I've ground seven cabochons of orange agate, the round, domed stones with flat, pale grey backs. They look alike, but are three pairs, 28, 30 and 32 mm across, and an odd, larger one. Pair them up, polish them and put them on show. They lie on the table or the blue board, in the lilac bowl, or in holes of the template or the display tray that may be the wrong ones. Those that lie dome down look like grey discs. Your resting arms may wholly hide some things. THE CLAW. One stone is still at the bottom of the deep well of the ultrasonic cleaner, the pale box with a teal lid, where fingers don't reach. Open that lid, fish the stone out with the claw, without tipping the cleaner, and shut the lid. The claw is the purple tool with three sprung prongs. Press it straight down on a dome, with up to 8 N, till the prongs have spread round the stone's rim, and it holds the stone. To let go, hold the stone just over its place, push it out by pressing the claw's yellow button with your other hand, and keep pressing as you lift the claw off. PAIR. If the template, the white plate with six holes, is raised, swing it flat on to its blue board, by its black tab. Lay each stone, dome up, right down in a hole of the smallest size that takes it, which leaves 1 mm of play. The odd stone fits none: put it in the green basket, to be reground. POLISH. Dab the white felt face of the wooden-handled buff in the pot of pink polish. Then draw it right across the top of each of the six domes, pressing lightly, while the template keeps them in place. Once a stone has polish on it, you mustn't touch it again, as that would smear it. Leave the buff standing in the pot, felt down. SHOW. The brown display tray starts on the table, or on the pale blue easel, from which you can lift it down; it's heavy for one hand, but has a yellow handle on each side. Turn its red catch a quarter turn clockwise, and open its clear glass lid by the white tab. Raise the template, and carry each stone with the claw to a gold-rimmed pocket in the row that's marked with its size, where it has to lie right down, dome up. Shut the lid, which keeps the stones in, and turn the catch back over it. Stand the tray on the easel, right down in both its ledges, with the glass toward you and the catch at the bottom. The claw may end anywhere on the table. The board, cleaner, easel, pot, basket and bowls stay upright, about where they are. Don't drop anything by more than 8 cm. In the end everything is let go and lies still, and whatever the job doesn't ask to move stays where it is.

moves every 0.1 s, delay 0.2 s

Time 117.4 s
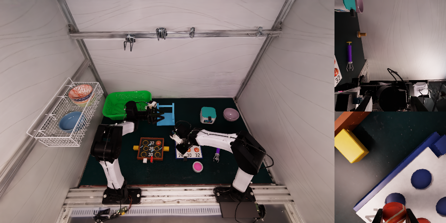C549 R519707347479596519567501574028 L493657378600500502500400500043

R501507502
R501510502
R501512501
R501511501
R501512501
R501512501
R502513499
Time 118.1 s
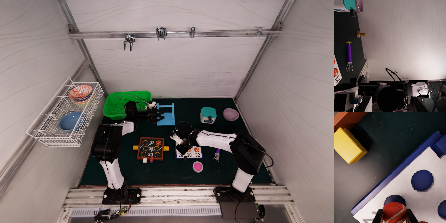C549 R519708347478595520567501574028 L493657378600500502500400500043

R504513497
R505512496498500498500
R505510496
R504507498
R502506499
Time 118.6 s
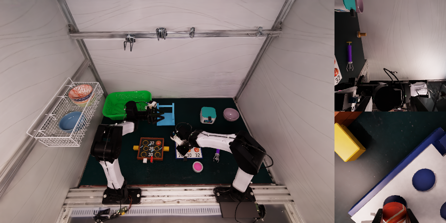C549 R520710346478596519567501574028 L493657378600500502500400500043

R502505499
R502505499
R502505499
R502505499
R502505499
R502505499
R502505499
R502505499
R502505499
R502505499
R502505499
R498500502
R494495506500500500500
R496495505
R497494504499500499500
R498494502
R497494502
R496495502
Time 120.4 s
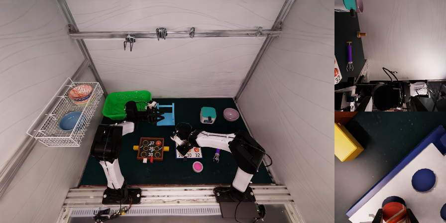C549 R520710347478596519567501574028 L493657378600500502500400500043

R496494502
R496494503
R496495502
R498498501
hold
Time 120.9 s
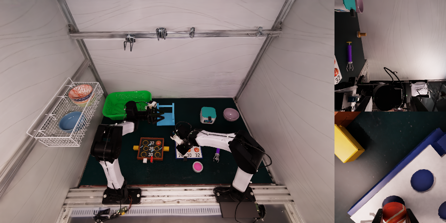C549 R520709347479596518567501574028 L493657378600500502500400500043

hold
hold
hold
hold
R499502500
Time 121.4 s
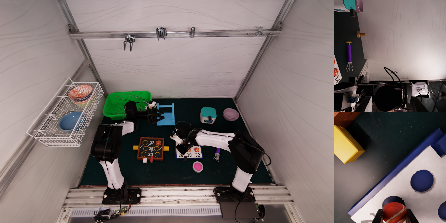C549 R520709347479596518567501574028 L493657378600500502500400500043

R499505500
R499507500
R499508500
R501507499
R503506497
R505506495
R507506493
R506504495
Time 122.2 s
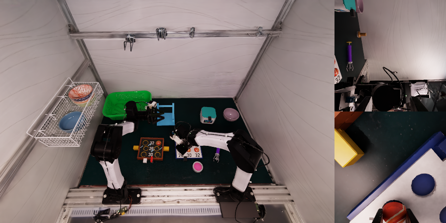C549 R519711348479596518567501574028 L493657378600500502500400500043

R504501497
R504501496
R504501496
R504501496
R504501497
R504501497
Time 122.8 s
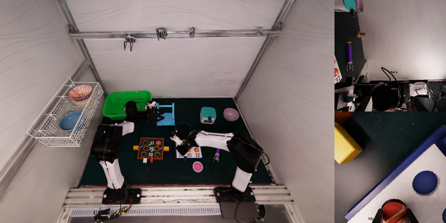C549 R520712347479596518567501574028 L493657378600500502500400500043

R504501497
R504501497
R503501497
R503501497
R503501497
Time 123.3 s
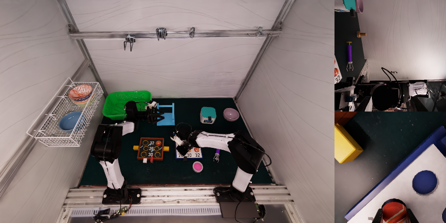C549 R520712347477595519567501574028 L493657378600500502500400500043

R503501498
R503501498
R503501498
R503501498
R503501498
R503501498
R502501497
R502501497499500498514
R503501498499500498510
R501490499500500499505 L496508492497493504500
R498479503 L492516483494486508500
R496464505 L489521475493483512495
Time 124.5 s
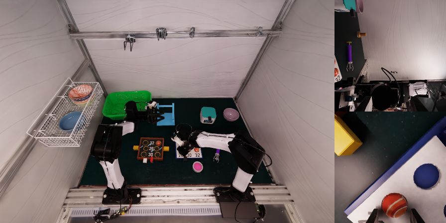C549 R522712345480597517568501574038 L493658377600500503500400500043

R490450510505500504500 L487519474496482515495
R485451514507500506500 L489518483498486514500
R486465513506500506500 L488527480496487517500
R489482510505500504500 L487532476495488521500
R490490509504500504500 L490526478496491517500
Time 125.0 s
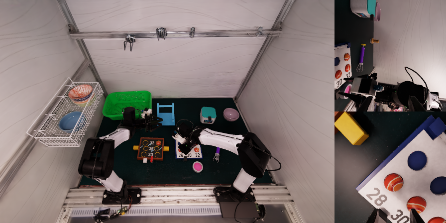C549 R523701344482597515568501574038 L490663369597514520513401508039

R487490512505500505500 L488525476497493519495
R485490513506500506500 L488528473497494522495
R485489514506500506500 L486533467496495526495
R485490513506500506500 L484533465496496528500
R487491512505500505500 L483533467496498529500
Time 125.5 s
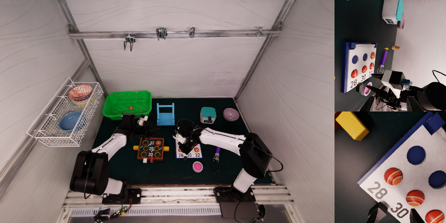C549 R524700343484598513568501573038 L485672360588537530534407515034

R491495508504500503500 L482535467496500530500
R496498504 L482534467496502531500
L482532468496503531500
L481529470497504531500
L481526473497505530500
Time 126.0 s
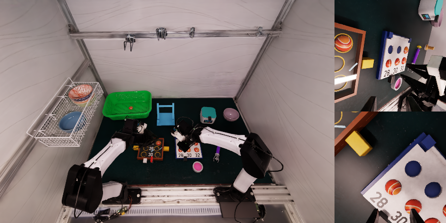C549 R521698346479596518568501573038 L481682349570565528563425517033

R501501499 L481521476498506530500
R501501499 L482518478499507529500
R501502499 L483513482500508528500
R501501499 L483511485500509528500
R501501499 L484510488499509528500
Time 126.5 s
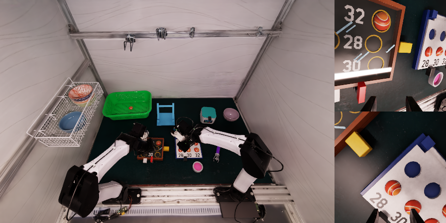C549 R521698346479596519568501573038 L477693337542589519589455511033

L484510489499509527500
L486507492499506521500
R501501499 L488506494500504515500
L491505496500503511500
L495505496500503509500
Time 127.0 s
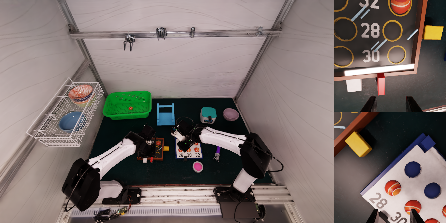C549 R521698346479596519568501573038 L474697332519597514598481500033

L496506496499502509500
L496505496499502507500
L497505497500500505500
L498505498500499504500
L498505497500499503500
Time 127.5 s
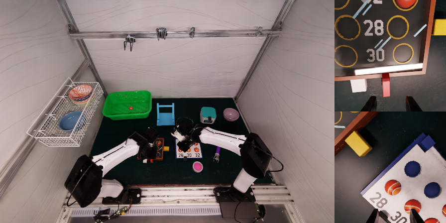C549 R521698346479596519568501573038 L474699331513598513599487496033

L496505497499499503500
L496504498499498502500
L496503498499498502500
L496503498499498502500
L496503498499498502500
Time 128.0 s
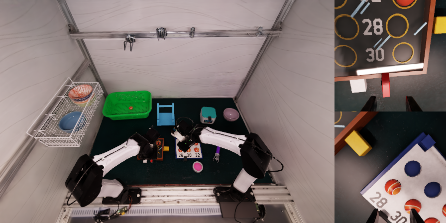C549 R521698346479596518568501573038 L475700331512598513599489495033

L496503498499498502500
L497502498
L498501498
hold
hold
hold
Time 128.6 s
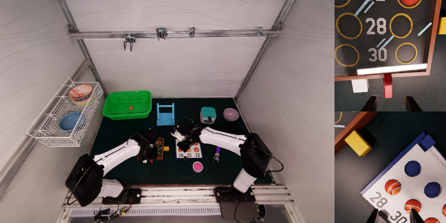C549 R521698346479596518568501573038 L474701331510599513599490497033

L499507498495500504500
L499512496490500508500
L499513496489500509500
L501507499493500505500
L502502502497500502500
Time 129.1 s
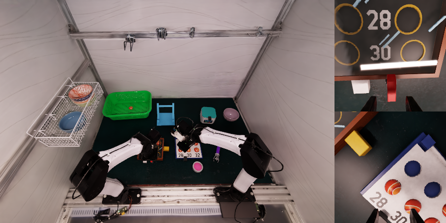C549 R521698346479596518568501573038 L473706329503600504600497497033

L502502502
L502503502498500501500
L502502503
L503503504
L504503505
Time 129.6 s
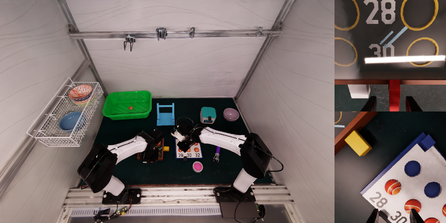C549 R521698346479596518568501573038 L473708328500600500600500498033

L504502505
L503500503
L502499502
L501499502
L501499502
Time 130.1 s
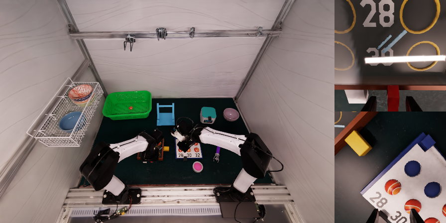C549 R521698346479596518568501573038 L473709329500600500600500498033

L501499502
L501499501
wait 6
L501499501500500499495
L501499501500500500495
L502499500500500500492
L502499500500500500492
L501499501500500500492
L501499501500500500492
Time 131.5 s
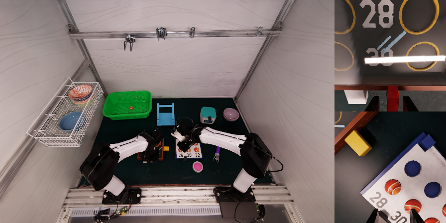C549 R521698346479596518568501573038 L473709329500600500600500498024

L501499501500500500492
L500500500500500500492
L500500500500500500494
hold
hold
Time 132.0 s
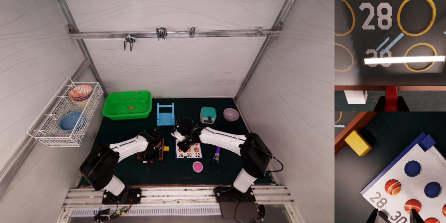C549 R521698346479596518568501573038 L474709330500600500600500498011

hold
L499501499500523500500
L499501499500546500500
L499501499500565501500
L499501499500574501500
L499501499501579501500
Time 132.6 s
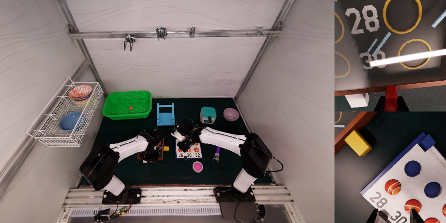C549 R521698346479596518568501573038 L474709330500600500597500476011

L499501499501582501500
L499501500501583501500
L499501500501584501500
L499501500501562501500
L499501500501539500500
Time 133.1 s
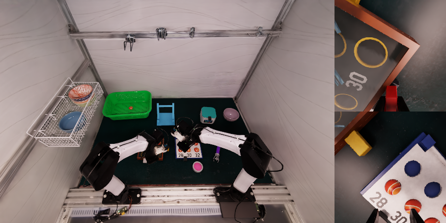C549 R521698346479596518568501573038 L474709329500600500530500405011

L498501500501521500500
L498501500501511500500
L498501500501507500500
L499501500501504500500
hold
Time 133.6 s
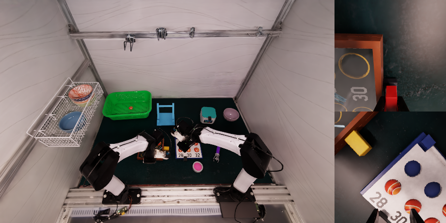C549 R521698346479596518568501573038 L474709329500600500499500400011

hold
hold
hold
hold
hold
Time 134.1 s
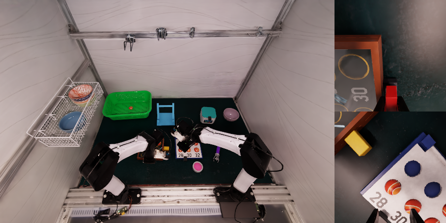C549 R521698346479596518568501573038 L474709329501600501497501400011

hold
L499501500500501501517
L499501500500501501517
L499488500500499500511
L500476500
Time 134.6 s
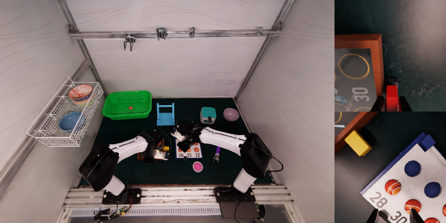C549 R521698346479596518568501573038 L473710329500600502494502400026

L499473499500490498500
L499473501502483495500
L496482498501476494500
L495489498501471493500
L494495496500469493500
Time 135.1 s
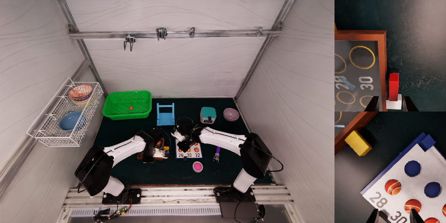C549 R521698346479596518568501573038 L473703330503600506502506400027

L495498495500468492500
L496498498501468490505
L497497499502468489505
L498496500503468489500
L498496501503468489500
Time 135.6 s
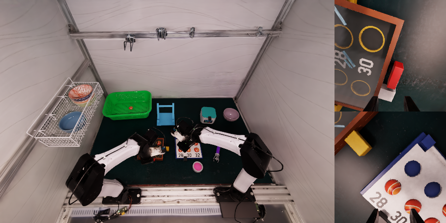C549 R521698346479596518568501573038 L469703328506599509530507405030

L498496502503467489500
L497496502502467489500
L497496502502467489500
L496496502503467489500
L495497502503467489500
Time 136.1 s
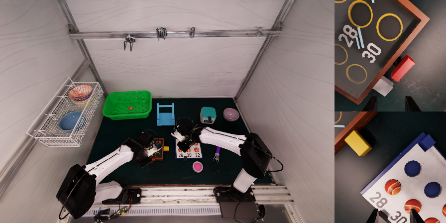C549 R521698346479596518568501573038 L466703327510598517561507421031

L495497503504467490500
L495496504504467490505
L495496504504467490505
L495496504504467490500
L495496504504467491500
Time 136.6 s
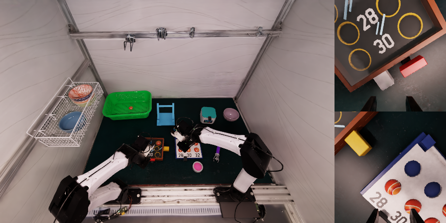C549 R521698346479596518568501573038 L464703326513596525584502445034

L495496505504467491500
L495496505505467491500
L498499505504473492500
L501502505504478493500
L503504506503482495500
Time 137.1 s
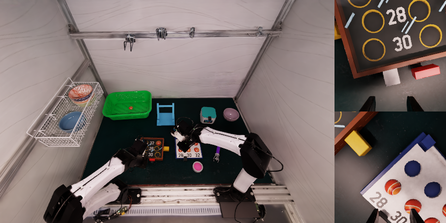C549 R521698346479596518568501573038 L461703326511593534598496479035

L503503506503485495500
L504502507503489496500
L504503506502491497500
L504501505502493498500
L502499505502494498500
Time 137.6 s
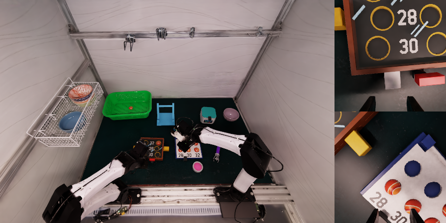C549 R521698346479596518568501573038 L462706326510593536599493491035

L501497505502495498500
L501498505501495498500
L501498504501495498500
L501498504501496498500
L501498503501496499500
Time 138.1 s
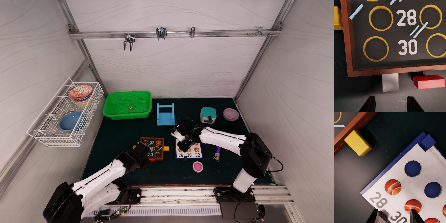C549 R521698346479596518568501573038 L463706326510592537599492492035

L500498503
L500498502
L501498502
L501498502
L501498502
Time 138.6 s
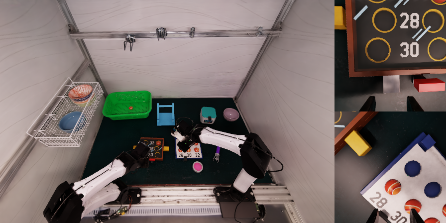C549 R521698346479596518568501573038 L462706327509592537600492496035

L501497502
L501497501
L501497501
L501498501
hold
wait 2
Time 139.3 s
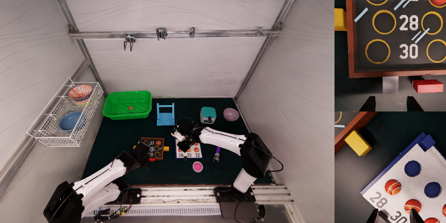C549 R521698346479596518568501573038 L463706327509592538600491496035

hold
L501507501495500504500
L502513502491500507500
L502515503489499508500
L501516501491499506500
L500511502496499503500
L501509503
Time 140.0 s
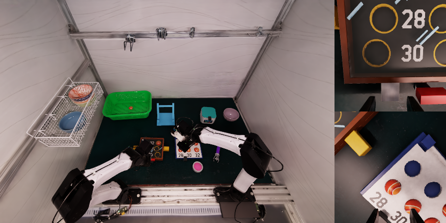C549 R521698346479596518568501573038 L463709328503596529600498497035

L500509503
L500508502499500501500
L499509501
L498511500
L498509500
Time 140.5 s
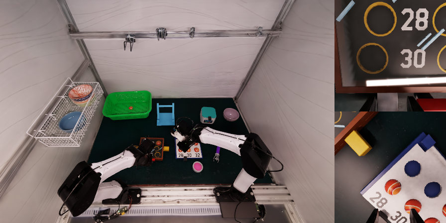C549 R521698346479596518568501573038 L464712329501596527600500497035

L499507499
L499506498
L499506497
L499506497
L499506497
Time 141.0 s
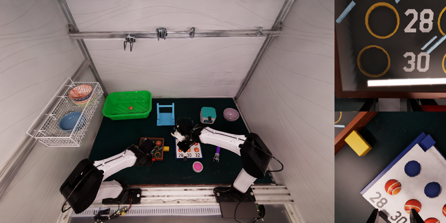C549 R521698346479596518568501573038 L464713330499596527600501497035

L499505497
L500505496
L500504496
L500502496
L500501497
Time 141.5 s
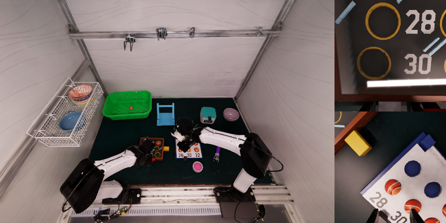C549 R521698346479596518568501573038 L463714330500596528600501498035

L500501498
L500501498
L500501497
L500500498
L500500498
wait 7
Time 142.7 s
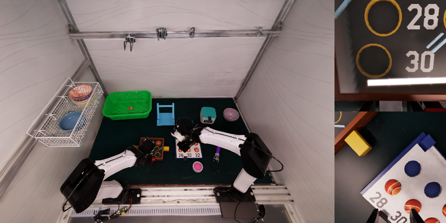C549 R521698346479596518568501573038 L463714329500596526600501497035

hold
L500499501501499500495
L500499501501499500495
L500499501501499500495
L499499502501499500495
L498499502501499500495
L499499502501499500495
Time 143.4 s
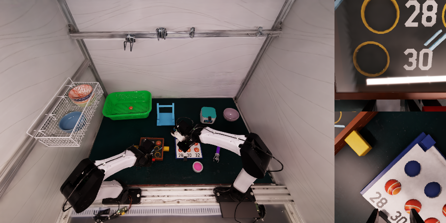C549 R521698346479596518568501573038 L464715329501597525600500497030

L499499502501499500495
L500499502501499500495
L501499502501500499495
L502499502501500499495
L502499502501500499495
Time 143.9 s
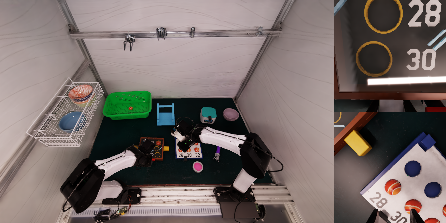C549 R521698346479596518568501573038 L463715329500597525600501497022

L502499502501500499495
L497492496498500501508
L493486491495501503500
L493475493495501503500
L494467497495501504500
